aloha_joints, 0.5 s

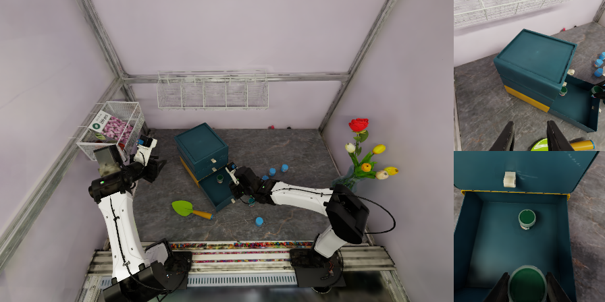R joints 53 95 58 -10 11 9, 296 25 116, 55 43 -71, 61 -79 0, 32. L joints 26 59 73 -57 45 34, 281 306 330, 75 -42 -51, -48 -88 1, 34. Camera -126 70 891, 62 -2 -78, -2 -100 1
[0.454, 1.036, 1.269, -1.000, 0.782, 0.599, 0.38, 0.919, 1.659, 1.019, -0.168, 0.187, 0.162, 0.36]

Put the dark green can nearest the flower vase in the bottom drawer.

[0.454, 1.036, 1.269, -1.000, 0.782, 0.599, 0.38, 1.055, 1.904, 1.172, -0.054, 0.341, 0.283, 0.30]
